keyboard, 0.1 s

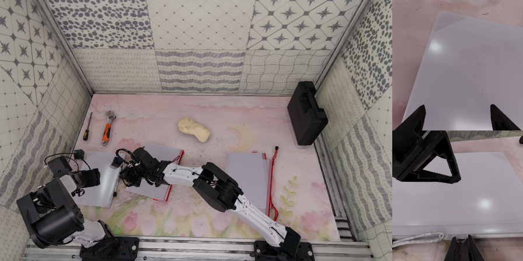R -324 933 406, -85 51 9, 12 2 99, 11. L -460 928 401, -7 84 53, 99 0 14, 73. Camera 946, -1 83 56, 100 1 0

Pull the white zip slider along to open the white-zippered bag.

R> d1 w4 x5
